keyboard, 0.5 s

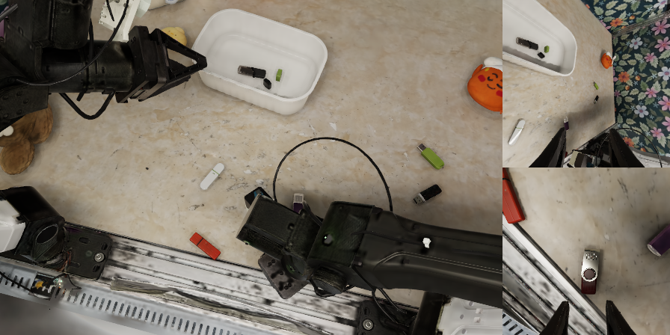R 55 688 138, -17 98 12, 80 6 59, 34. L -83 484 358, 80 49 35, 57 -80 -18, 41. Camera 733, 0 92 40, 100 0 0

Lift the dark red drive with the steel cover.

R> f12 e2
